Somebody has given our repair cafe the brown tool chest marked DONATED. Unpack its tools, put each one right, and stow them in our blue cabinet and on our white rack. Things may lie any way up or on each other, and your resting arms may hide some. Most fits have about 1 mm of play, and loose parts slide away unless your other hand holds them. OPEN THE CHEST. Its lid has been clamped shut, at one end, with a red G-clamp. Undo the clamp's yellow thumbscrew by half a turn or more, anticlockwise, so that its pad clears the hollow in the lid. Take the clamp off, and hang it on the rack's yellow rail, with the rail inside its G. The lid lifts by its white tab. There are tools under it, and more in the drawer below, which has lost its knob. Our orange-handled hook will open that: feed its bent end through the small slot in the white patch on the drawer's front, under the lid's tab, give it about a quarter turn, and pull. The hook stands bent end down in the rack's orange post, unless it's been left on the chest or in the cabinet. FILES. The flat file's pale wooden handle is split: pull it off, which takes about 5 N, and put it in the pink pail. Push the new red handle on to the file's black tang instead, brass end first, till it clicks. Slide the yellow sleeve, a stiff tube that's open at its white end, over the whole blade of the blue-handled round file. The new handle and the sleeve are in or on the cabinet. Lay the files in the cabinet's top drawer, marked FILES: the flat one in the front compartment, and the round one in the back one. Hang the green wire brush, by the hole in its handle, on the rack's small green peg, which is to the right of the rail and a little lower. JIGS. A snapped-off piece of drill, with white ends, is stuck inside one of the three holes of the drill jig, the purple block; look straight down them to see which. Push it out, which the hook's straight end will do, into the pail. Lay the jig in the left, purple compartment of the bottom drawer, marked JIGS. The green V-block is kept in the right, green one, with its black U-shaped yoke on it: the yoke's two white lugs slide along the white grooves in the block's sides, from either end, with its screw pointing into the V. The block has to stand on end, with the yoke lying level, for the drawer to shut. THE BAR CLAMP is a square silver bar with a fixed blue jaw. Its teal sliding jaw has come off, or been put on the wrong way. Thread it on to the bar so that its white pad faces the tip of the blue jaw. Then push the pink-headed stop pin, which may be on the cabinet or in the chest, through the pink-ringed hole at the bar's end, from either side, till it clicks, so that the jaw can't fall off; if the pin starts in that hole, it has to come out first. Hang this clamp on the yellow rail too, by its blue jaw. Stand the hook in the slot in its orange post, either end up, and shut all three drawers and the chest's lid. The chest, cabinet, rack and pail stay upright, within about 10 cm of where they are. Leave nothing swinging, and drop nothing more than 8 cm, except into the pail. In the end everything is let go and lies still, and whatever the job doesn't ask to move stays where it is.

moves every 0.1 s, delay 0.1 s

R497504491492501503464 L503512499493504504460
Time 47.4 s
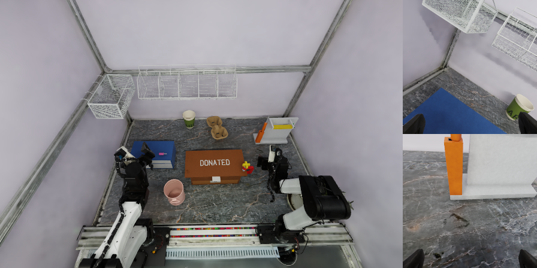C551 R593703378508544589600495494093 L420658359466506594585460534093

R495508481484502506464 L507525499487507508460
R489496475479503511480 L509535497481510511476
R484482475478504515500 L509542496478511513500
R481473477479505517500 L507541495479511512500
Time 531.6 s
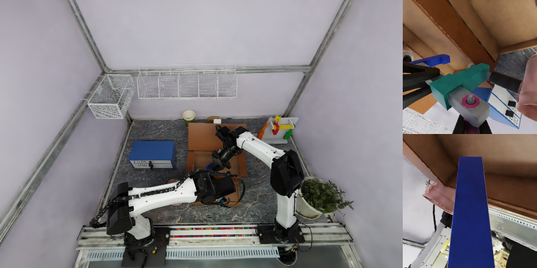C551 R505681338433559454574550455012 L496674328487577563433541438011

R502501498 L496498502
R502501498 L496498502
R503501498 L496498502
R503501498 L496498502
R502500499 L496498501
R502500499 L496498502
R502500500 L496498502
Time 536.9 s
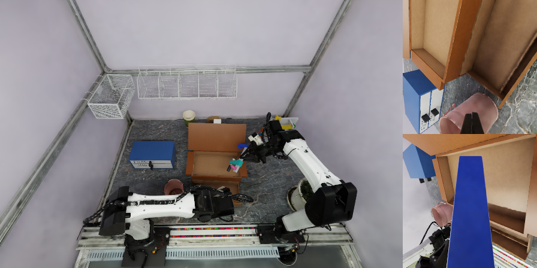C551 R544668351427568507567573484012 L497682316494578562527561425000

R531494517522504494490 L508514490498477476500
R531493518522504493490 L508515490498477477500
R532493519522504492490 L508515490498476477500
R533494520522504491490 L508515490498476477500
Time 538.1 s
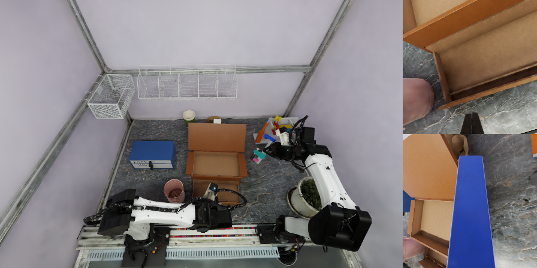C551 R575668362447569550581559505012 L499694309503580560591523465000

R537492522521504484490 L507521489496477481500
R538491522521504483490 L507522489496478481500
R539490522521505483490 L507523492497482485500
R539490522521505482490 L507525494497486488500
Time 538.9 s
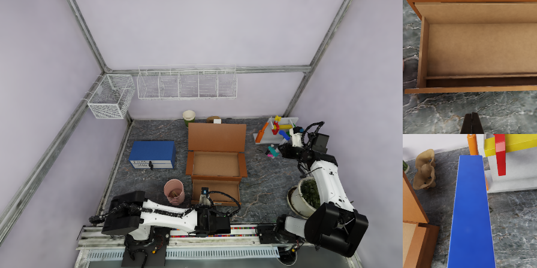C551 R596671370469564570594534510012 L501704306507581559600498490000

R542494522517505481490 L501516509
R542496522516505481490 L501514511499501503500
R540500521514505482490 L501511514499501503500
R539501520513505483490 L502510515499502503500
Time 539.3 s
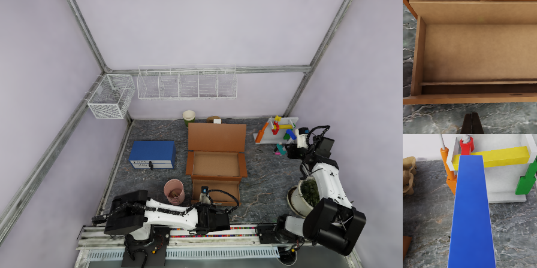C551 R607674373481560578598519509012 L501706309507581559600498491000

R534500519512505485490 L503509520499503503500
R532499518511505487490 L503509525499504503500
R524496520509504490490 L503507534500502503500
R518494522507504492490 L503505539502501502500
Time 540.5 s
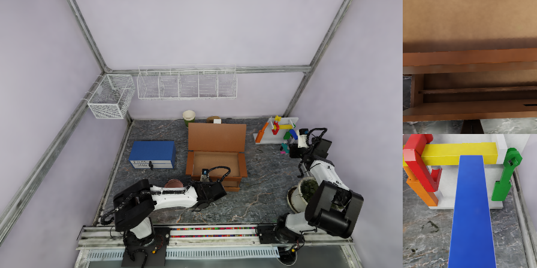C551 R617682380492559580600507505012 L500709330505584555599501489000

R507480514508502496490 L506498524504499499500
R506481514508502497490 L506498523504498499500
R506481513508502497490 L506498523504498499500
R506482512507502497490 L505498523504497499500
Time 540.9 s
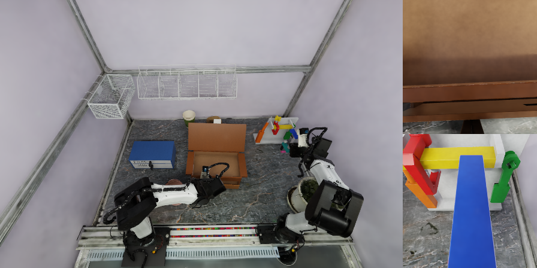C551 R618681381492558581600506505012 L500709333505584555599502488000

R505486509505501497490 L505498523504497499500
R503492506503501498490 L505498520504497499500
R501498502 L505498518504497499500
R500501500 L505498516504498499500
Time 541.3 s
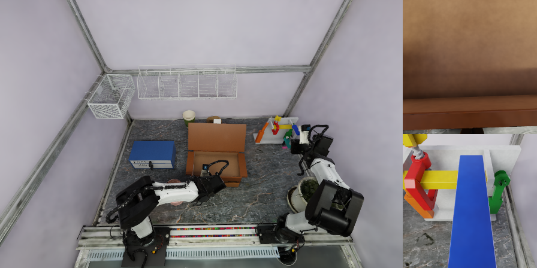C551 R619677384495554584600503504012 L500709335504584555599502489000

R500502499 L505498515503498499500
R500503499 L505498515504497498500
R500503499 L505498514504497498500
R499502499 L505497512504498498500
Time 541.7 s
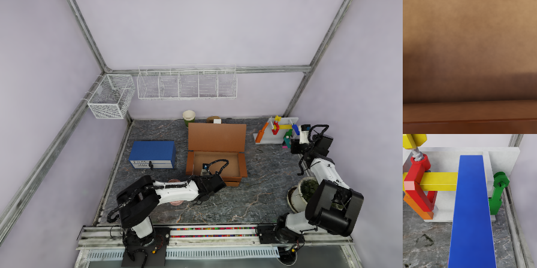C551 R619676385495554584600503504012 L500710337504584555599502490000

R499502499 L505496509503499499500
R499501499 L504495507503499499500
R500501499 L504495506503499499500
R500501499 L504495504503499498500
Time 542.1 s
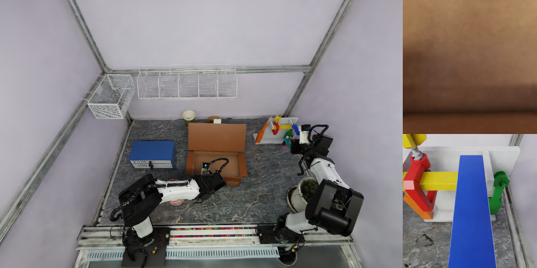C551 R619677385495554584600503504012 L501710338503583555600502491000

R499502499 L504495504503500498500
R499502499 L504495504502500498500
R500502499 L503495504
R500502499 L503496503
R499502499 L502497502
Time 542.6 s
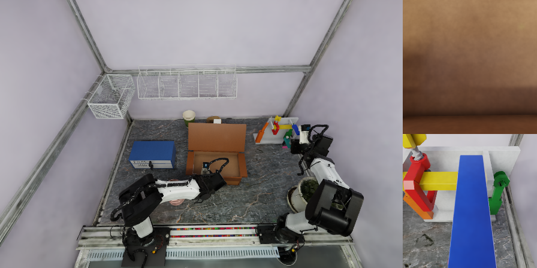C551 R619677385495554584600503504012 L501710339503583556600502491000

R499501499 L502497502
L502497502
R500502499 L502497502
R500501499 L502497502
R500501503 L496492489500498501500
R501501507 L490486476500497503500
R501500507 L489486475499497503500
R501498510 L486480473497500504500
R501493513 L481481473494502507500
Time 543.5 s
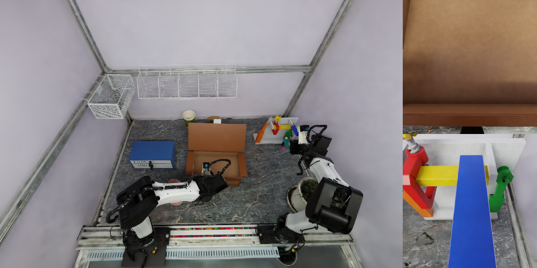C551 R619679385494555583600504504012 L502705338503580560600501493000

R502492514503501499490 L480475479494504507500
R502492514503501499490 L482470486495505507500
R503492513503501499490 L482470491495505507500
R504490514504501499490 L485473498496505507500
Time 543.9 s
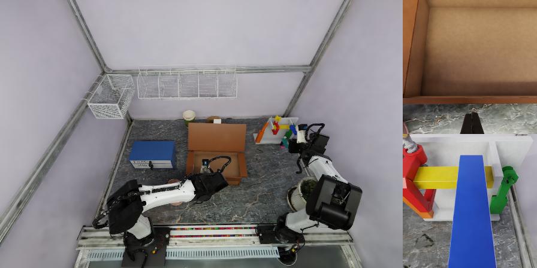C551 R618680387494557582600505504012 L502692337506577564600499492000

R504488514504501499490 L485477504497504507500
R503489514504501499490 L487478508497504506500
R503489513504501499490 L490485502496505505500
R503489513504501499490 L493486506497505504540
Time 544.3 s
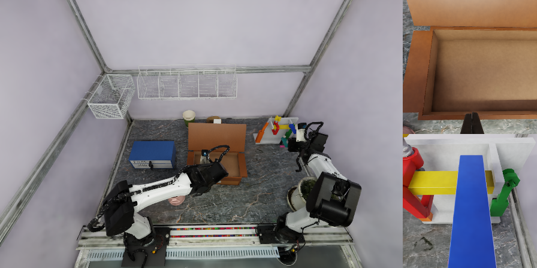C551 R618680390494557582600505504012 L502681344507573568600498493000

R503489513504501499490 L496487510498505504540
R503489514505501498490 L499485516499504504540
R503489513505501498490 L501491512498505504540
R503489513504501498490 L504498515498505504540
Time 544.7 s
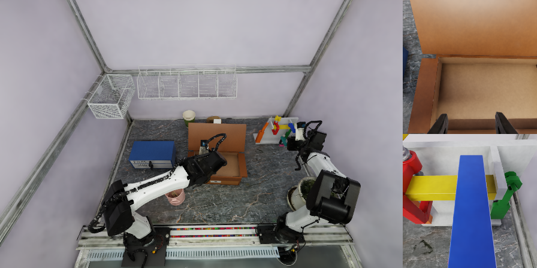C551 R618681391494557582600505504012 L502671352508568573600496493056

R504489513504501499490 L505502518498505505522
R504488514504501499490 L508500524499504504506
R503489512504501499490 L509501516499505504500
R503490513504500499490 L510502518499505504500
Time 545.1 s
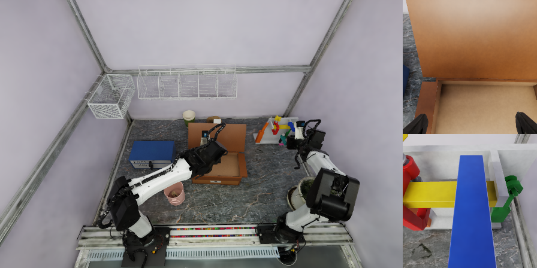C551 R618681393494557582600505504012 L503665362507564577600497494088

R503490513504500499490 L511504521499505504500
R503490515504500499490 L513503528499505504500
R502490515505500498490 L515504531499505504500
R502490515505500498490 L517505530499505505500
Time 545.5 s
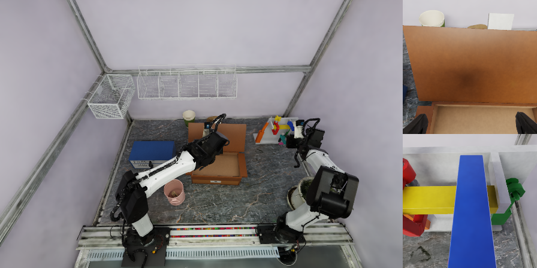C551 R618681395494557582600505504012 L506661373505559581600498495088

R502490514505501498490 L518506529499505504500
R503492513505501499490 L519507529498505505500
R504493511505501499490 L519508529498506505500
R504495510505501499490 L520508528497506505500
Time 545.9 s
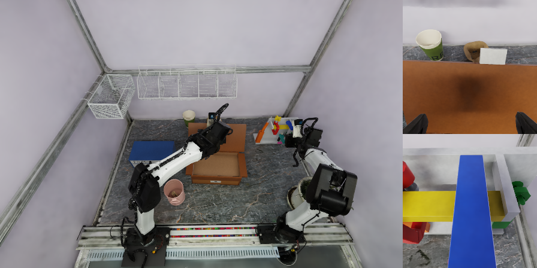C551 R618682397494557582600505504012 L510658386503554584600499496088

R504497509505501498490 L521509527497506505500
R503499509504501498490 L522510525496506505500
R502501507504500499490 L518515515494506505500
R502504506 L513523511492506505500
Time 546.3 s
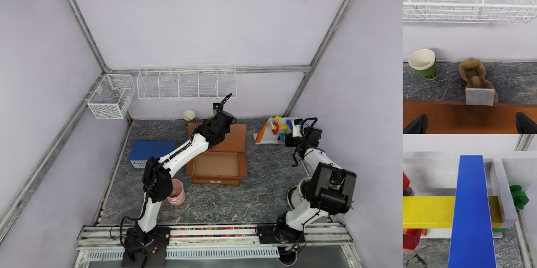C551 R619683399495555583600504504012 L515653399503547588600499497088

R501506505 L510528508491506505500
R501507503 L510530508491506505500
R500508502 L510532506490507505500
R500507502 L510532502490507504500
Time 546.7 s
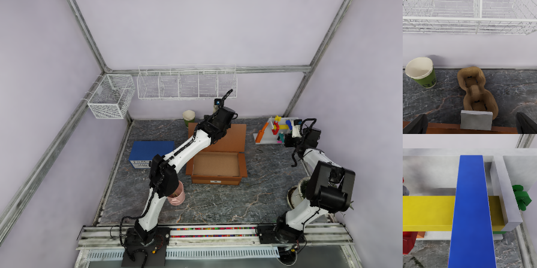C551 R619684400495555584600503504012 L516653406502546589600500498088

R500505503 L510531499490508504500
R500505503501500500490 L510530497490508503500
R500503503 L512530498490508503500
R500503502 L513529499490508502500
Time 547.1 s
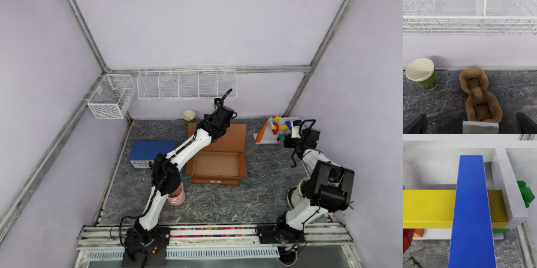C551 R619686400495555584600503504012 L516655409500546589600502499088

R500502502 L513530499490508502500
R500503502 L512530496489509503500
R500503502 L512530493489509503500
R500503502 L512528491489509502500
